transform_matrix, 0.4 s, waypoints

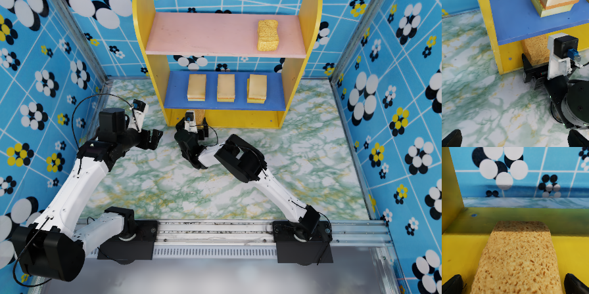R 465 99 36, 99 -4 -14, -4 -100 1, 90. L 305 232 200, 71 -27 -65, -35 -94 1, 92. Camera -151 -25 899, 49 1 -87, 0 -100 0
right matrix: 0.142 -0.036 0.989 0.465 0.007 -0.999 -0.037 0.099 0.990 0.012 -0.141 0.036; gripper: 0.090
left matrix: 0.618 -0.346 0.706 0.305 -0.218 -0.938 -0.269 0.232 0.756 0.012 -0.655 0.200; gripper: 0.092

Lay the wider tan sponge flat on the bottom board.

right matrix: 0.161 -0.047 0.986 0.438 0.020 -0.999 -0.051 0.096 0.987 0.027 -0.160 0.050; gripper: 0.091
left matrix: 0.617 -0.347 0.706 0.305 -0.219 -0.938 -0.269 0.232 0.756 0.011 -0.655 0.200; gripper: 0.093
